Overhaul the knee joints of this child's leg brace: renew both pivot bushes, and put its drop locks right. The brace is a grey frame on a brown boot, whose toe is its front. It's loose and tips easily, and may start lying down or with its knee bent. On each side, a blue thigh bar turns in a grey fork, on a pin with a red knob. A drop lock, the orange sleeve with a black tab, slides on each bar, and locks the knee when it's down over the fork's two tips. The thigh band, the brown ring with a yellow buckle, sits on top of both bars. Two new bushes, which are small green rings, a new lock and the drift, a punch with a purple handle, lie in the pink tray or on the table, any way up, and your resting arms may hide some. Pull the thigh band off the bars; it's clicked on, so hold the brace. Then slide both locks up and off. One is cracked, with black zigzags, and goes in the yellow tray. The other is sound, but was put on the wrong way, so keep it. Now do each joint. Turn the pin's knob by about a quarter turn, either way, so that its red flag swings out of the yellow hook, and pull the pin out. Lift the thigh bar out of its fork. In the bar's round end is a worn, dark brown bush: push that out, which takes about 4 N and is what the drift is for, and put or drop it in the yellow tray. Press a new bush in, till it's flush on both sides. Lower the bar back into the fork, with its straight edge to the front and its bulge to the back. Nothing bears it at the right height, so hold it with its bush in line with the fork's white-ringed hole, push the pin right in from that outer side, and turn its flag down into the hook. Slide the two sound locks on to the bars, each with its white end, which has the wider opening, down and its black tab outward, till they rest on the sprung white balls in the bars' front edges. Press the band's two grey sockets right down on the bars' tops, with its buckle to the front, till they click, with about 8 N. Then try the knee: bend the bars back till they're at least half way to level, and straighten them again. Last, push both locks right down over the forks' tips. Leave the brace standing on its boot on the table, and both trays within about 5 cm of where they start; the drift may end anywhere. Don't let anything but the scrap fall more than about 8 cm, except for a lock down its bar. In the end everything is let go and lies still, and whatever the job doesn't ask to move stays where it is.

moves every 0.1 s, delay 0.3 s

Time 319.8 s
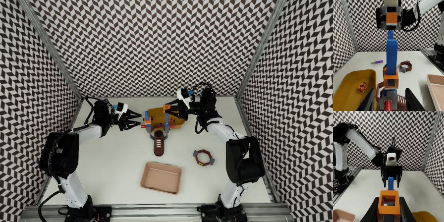C550 R494643374400502501501498600024 L464667373600505500499503400043

R501508505
R501508505
R501508505
R501508505
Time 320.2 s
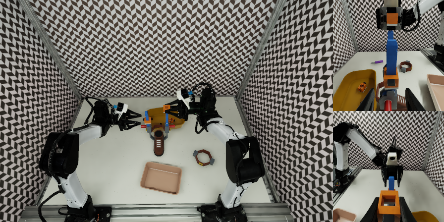C550 R494643373400502500500499600024 L464667373600505500499503400043

R501510505
R501512505
R502509504
R502508502
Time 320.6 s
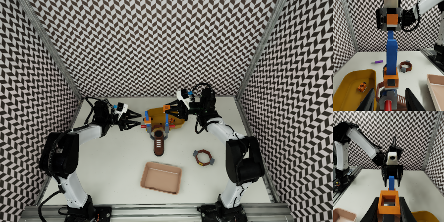C550 R494644373400503500500499600024 L464667373600505500499503400043

R502510502
R502510502
R502511502
R502511502
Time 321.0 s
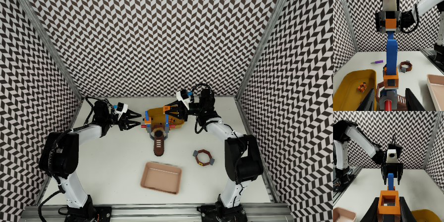C550 R494646374400503500500500600024 L464667373600505500499502400043

R502509501
R502510502
R502510502
R502509502
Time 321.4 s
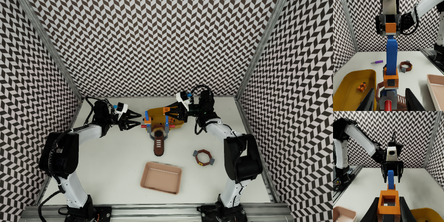C550 R494649374400503500500501600024 L464667373600505500499502400043

R502507501
R502504501
R502503501
R502503501
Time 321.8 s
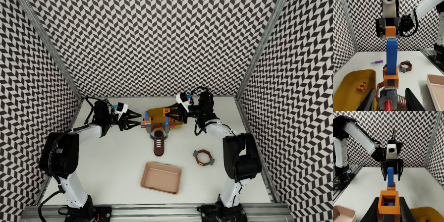C550 R494651374400503500500501600024 L464667373600505500499502400043

R502503501
R501503501
R501502501
hold
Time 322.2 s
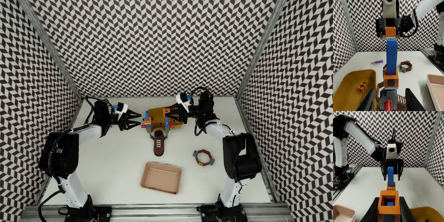C550 R494651374400503500500501600024 L464667373600505500499502400043

hold
hold
R500510501 L504503499500496499500
R500520501 L507506498499492497500
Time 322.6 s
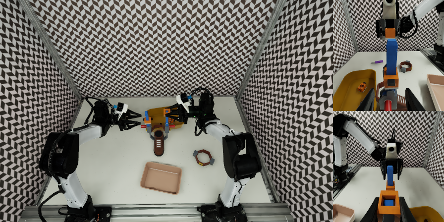C550 R494652375400503500500500600024 L464667373600505500499502400043

R500529501 L506504499500493497500
R500531501 L505495502503495498500
R500526501501500499490 L502488505506497498500
R500522501 L501488504505498499500
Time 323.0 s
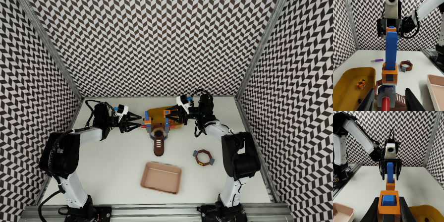C550 R494656375400503500500501600024 L465671371600504503503498400043

R500511501503500500490 L501490502505499499500
R500506500 L501491501504499499500
R500501500 L501491501504500499500
R499498500 L501493500503500499500
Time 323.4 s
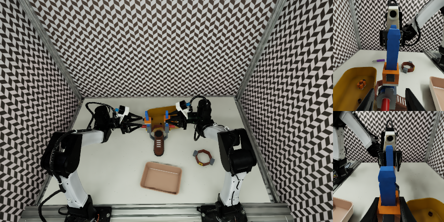C550 R494665375400504500500502600024 L465671372600503506506498400043

R500498500501500500520 L501495500
R500499500500500500520 L500496500
R500499500500500500518 L500497500
L500498500
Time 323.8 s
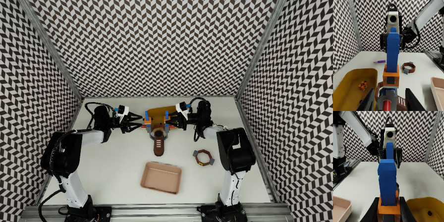C550 R494666375400504500500501600025 L465670372600503506506501400043

hold
hold
hold
R511499501
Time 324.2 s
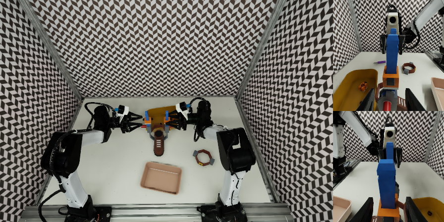C550 R494666375400504500500500600043 L466670372600502506506501400043

R522499501
R532500503500502499500
R535501502500503499500
R536503502499506498540
R537502503500510497540
R539505501500512495531
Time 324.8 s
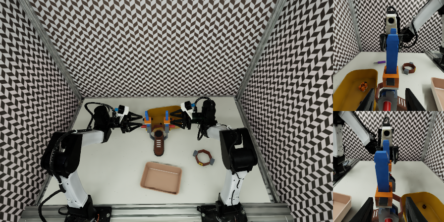C550 R502667377400504503503500600043 L466670372600502506506501400043

R540510498499514493511
R536514497498514493506
R534520491497513492500
R534524487497512492500
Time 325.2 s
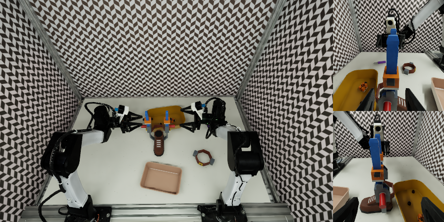C550 R515668380401507514514499599089 L466669372600502506506501400043

R535525484497512491500
R524517486498508493500
R521518483497507493500
R521519479497507492500
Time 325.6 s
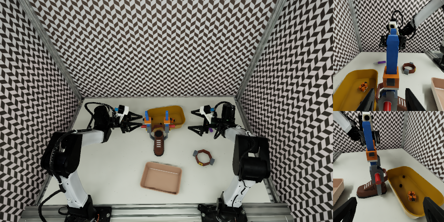C550 R528674380405514528529499596092 L466669372600502506506502400043

R528523474496508492500
R521517479497506493500
R517518476497505493500
R515521472496504492500
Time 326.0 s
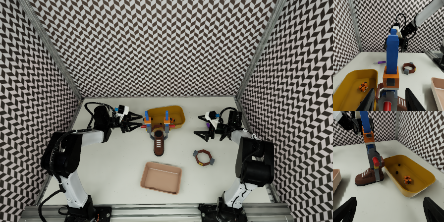C550 R537681376410521537538499593092 L466669372600502506506502400043

R520524467495505492500
R516517475496504494500
R511519471495502493500
R508521467495502492500
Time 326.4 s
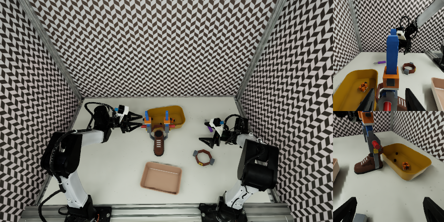C550 R544688370414529543544498590092 L466669372600502506506502400043

R510524462494503492500
R506517470494502494500
R501515472494500495500
R498514474494499495500
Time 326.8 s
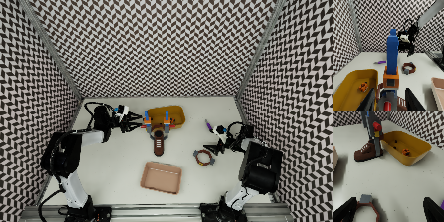C550 R550695363419537546549497587092 L466669372600502506506502400043

R497515472494500495500
R497513474494500496500
R497508480495500497500
R496506484495500498500
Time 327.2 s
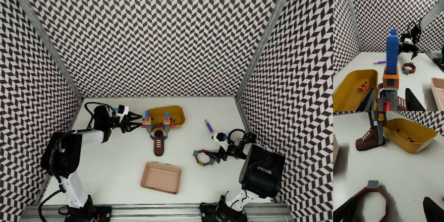C550 R552700356423544547550497586092 L466669372600502506506502400043

R494505485495500499500
R493504485495499500500
R492504486495499500500
R492504486496499500500
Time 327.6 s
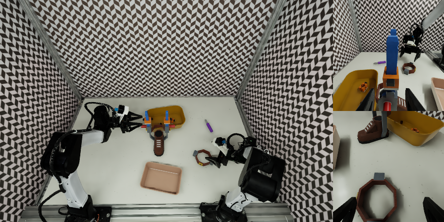C550 R552704352426548546551497586092 L466669372600502506506502400043

R491504485495499500500
R492503487496499500500
R493501491496499501500
R494500493497499501500
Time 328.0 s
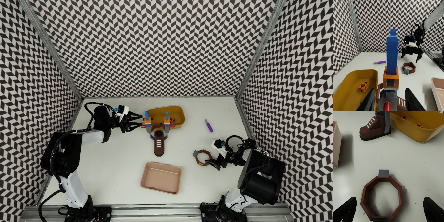C550 R551706349426551545551498586092 L466669372600502506506502400043

R494499493497499502500
R495499493497500502500
R494499493497500502500
R495499495497500502500
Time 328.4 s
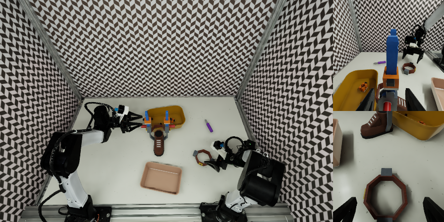C550 R551706348427552544551498586092 L466669372600502506506502400043

R496499497
R497500497
R498500498
hold
hold
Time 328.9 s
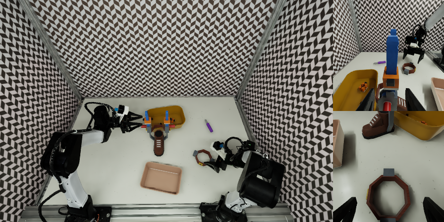C550 R550706346427552544551499586092 L466669372600502506506502400043

hold
hold
R496509503 L506500500500501500500
R492519504 L512499500500503500500
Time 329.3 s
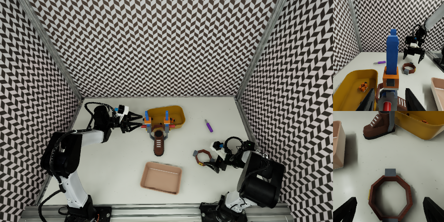C550 R550706346426552543551501586092 L466669372600502506506502400043

R491527505 L517499500500504500500
R494529509502501499500 L518502501500504500500
R498523512504501498500 L517507502498503501500
R500518513505501497500 L517511503497503501500
R501520510502502497500 L512514505496501501500
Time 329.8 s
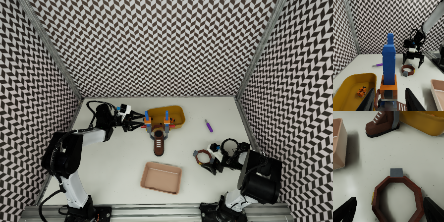C550 R546712345425552540549505587092 L469667372600502502502504400043

R500523505498502497500 L506517506496500501500
R499521500495502498500 L501518506496499501500
R498518495493502499500 L500517506496499501500
R498516491491502500500 L500516506496499501500
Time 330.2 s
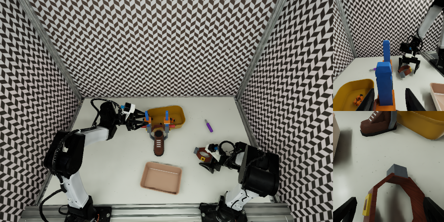C550 R545714349425549544549497587092 L474664371600501498498506400043

R498515490491502500500 L500516506496499501500
R498515490491502500500 L500513505497499501460
R498514490491502500500 L500507503499499501460
R498513490492501500500 L500502501500499500477
